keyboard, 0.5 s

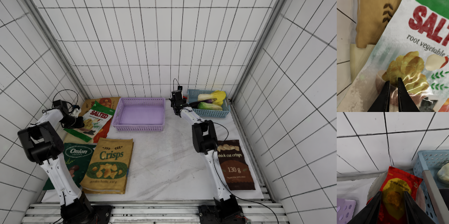R 71 730 735, 6 52 85, 99 5 -10, 48. L -586 766 534, -2 94 34, 99 -2 11, 12. Camera 801, 0 76 65, 100 0 0

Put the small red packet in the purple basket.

R> d1 r2 x1 L> a1 r32 x9
